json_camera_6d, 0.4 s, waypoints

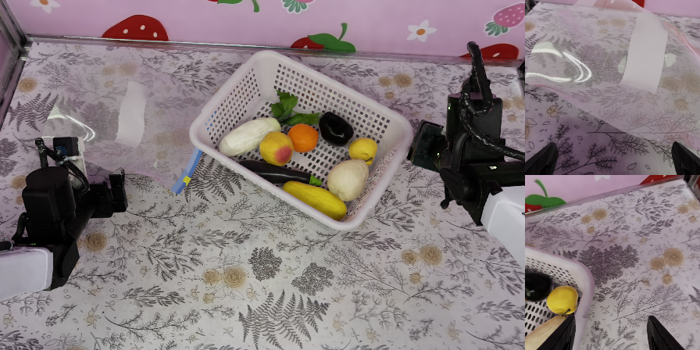R 291 -56 804, 12 -29 95, 96 29 -3, 59. L -304 2 878, 0 -51 86, 100 -4 -3, 93. Camera 839, 2 -48 -88
{"right": {"position": [0.291, -0.056, 0.804], "rotation": [0.262, -0.913, -0.312, 0.958, 0.286, -0.034], "gripper": 0.059}, "left": {"position": [-0.304, 0.002, 0.878], "rotation": [-0.051, -0.861, -0.506, 0.999, -0.042, -0.029], "gripper": 0.093}}

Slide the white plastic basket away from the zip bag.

{"right": {"position": [0.250, -0.069, 0.821], "rotation": [0.556, -0.814, 0.168, 0.829, 0.528, -0.184], "gripper": 0.052}, "left": {"position": [-0.304, 0.002, 0.878], "rotation": [-0.051, -0.861, -0.506, 0.999, -0.042, -0.029], "gripper": 0.093}}
